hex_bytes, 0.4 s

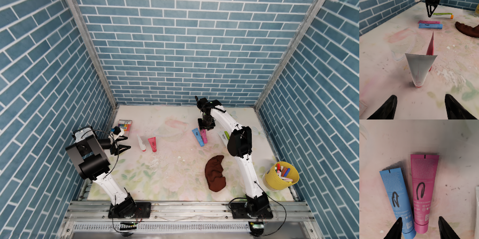R 189 822 606, 0 100 8, 99 0 11, 46. L -273 750 452, 81 46 37, 44 -4 -90, 63. Camera 893, 2 77 64, 100 -3 0

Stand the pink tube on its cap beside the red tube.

8117FC7FE8078107FF84B80080080080080080053B
